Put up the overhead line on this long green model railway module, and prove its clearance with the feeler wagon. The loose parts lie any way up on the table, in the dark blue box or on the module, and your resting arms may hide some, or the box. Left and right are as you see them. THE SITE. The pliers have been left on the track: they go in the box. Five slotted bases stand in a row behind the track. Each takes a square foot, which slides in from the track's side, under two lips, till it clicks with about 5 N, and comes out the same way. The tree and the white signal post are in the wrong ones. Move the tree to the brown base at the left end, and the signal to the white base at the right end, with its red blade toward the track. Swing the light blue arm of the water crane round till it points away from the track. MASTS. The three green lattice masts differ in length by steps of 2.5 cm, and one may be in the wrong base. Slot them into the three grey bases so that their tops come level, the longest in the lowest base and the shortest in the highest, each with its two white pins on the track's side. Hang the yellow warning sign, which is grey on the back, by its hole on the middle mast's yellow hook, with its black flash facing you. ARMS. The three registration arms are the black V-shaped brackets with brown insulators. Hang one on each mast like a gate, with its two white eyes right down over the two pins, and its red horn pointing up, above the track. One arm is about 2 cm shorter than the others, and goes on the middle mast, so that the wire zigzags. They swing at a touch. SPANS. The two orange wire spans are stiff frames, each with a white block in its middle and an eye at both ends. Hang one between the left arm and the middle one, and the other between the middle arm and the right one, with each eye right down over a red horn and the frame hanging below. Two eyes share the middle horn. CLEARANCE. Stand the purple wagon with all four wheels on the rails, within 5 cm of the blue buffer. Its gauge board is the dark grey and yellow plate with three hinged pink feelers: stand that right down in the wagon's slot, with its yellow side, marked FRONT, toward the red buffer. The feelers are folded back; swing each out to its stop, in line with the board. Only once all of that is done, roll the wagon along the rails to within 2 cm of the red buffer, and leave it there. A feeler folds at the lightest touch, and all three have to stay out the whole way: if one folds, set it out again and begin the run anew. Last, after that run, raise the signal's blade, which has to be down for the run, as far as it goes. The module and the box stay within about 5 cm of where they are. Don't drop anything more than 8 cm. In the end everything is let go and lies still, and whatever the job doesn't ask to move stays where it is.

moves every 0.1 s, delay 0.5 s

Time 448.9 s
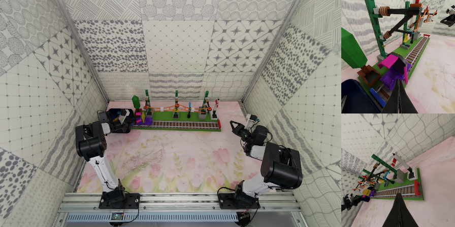C550 R600682385464518591570570514000 L445695400582526552554500416000

L507500497
L510499495
L512497495
L511493497
L510489498503500501500
L509488498504500501500
L509489498504500501500
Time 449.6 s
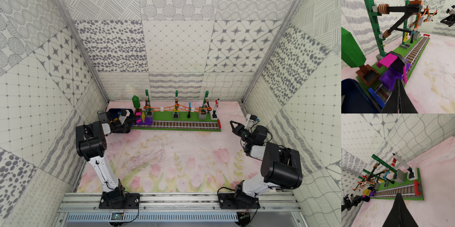C550 R600682385464518591570570514000 L446696399582526552554499416000

L506490499503500501500
L506491500503500501500
L506490500503499501500
L507491499503499500500
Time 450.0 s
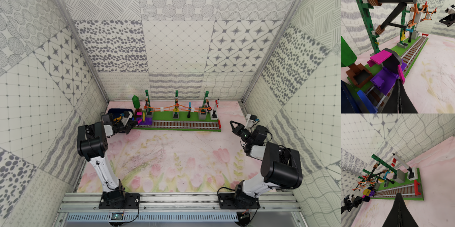C550 R600682385464518591570570514000 L450698397582527551553497415000

L508490499503500500500
L505489501504500501500
L503489502504500501500
L502489502504500501500
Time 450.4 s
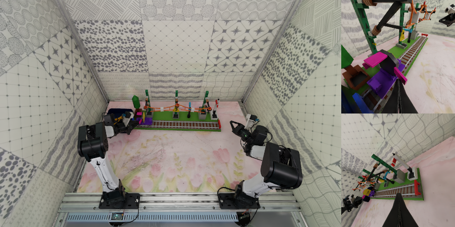C550 R600682385464518591570570514000 L452698396582527551553497415000

L501490501503500501500
L501490501503500501500
L501490501503500501500
L501491500
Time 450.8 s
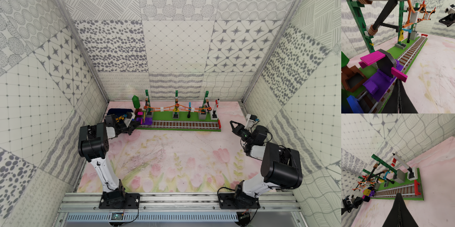C550 R600682385464518591570570514000 L454698395582527551554497416000

L501495500
hold
hold
hold
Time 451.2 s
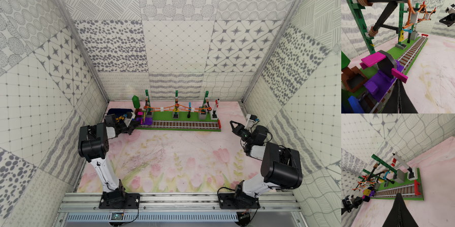C550 R600682385464518591570570514000 L454698396582527551554497416000

L485501502
L470500504
L472500505500501500500
L464500506500503499500
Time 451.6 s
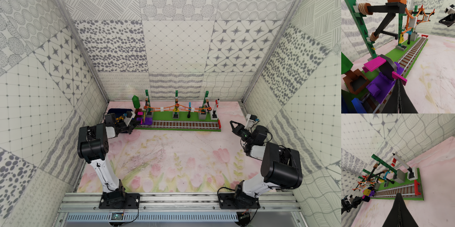C550 R600682385464518591570570514000 L454695396581526552554500416000

L464508502498505498500
L477512507496509497500
L490512510496511496500
L505511511496513496500
L511510510495513495500
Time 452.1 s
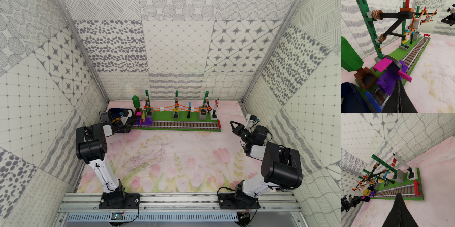C550 R600682385464518591570570514000 L449693397580527554555502417000

L511509509495512495500
L509509509495512495500
L511509505495508494500
L514509501495506494500
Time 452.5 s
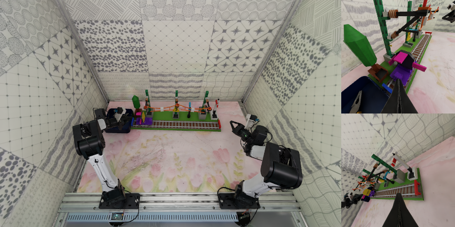C550 R600682385464518591570570514000 L438693403581528552552505415000

L517508497494503494500
L515507499495502494500
L512508500496501494500
L509506501496501495500
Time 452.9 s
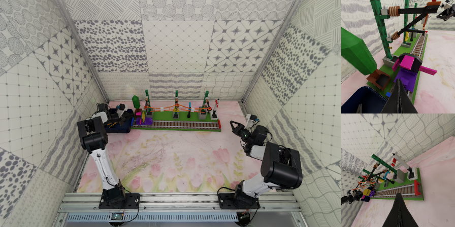C550 R600682385464518591570570514000 L441694410586529542542506409000

L508503502497501495500
L509502502498501496500
L508503502498501496500
L505504500498501496500
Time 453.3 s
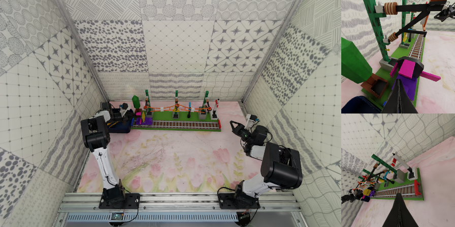C550 R600682385464518591570570514000 L446695410588529538539504408000

L502503499498500496500
L500503498497500497500
L500503497497500497500
L500501498498501497500
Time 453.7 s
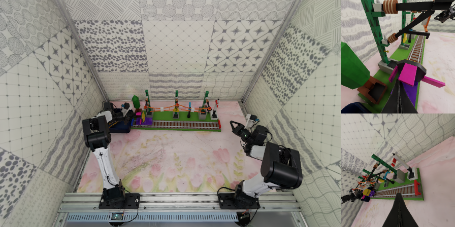C550 R600682385464518591570570514000 L448695411588528538538503408000

L500501498498501497500
L500501498498501497500
hold
L499502500
